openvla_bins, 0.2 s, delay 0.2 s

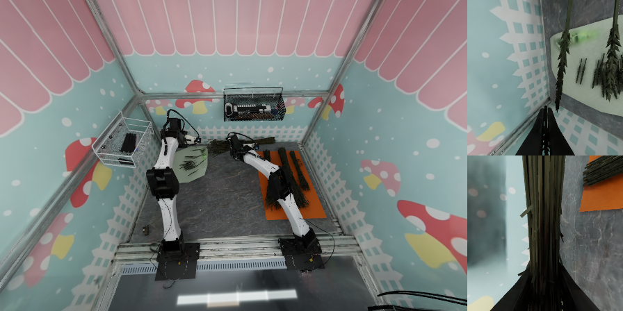R 60 -76 1004, 25 -34 91, 11 94 33, 37. L -315 -97 970, -6 -1 100, -6 100 0, 5. Camera 884, 2 -65 -76

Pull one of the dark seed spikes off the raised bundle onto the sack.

128 128 128 128 128 128 0 128 128 128 127 128 128 105
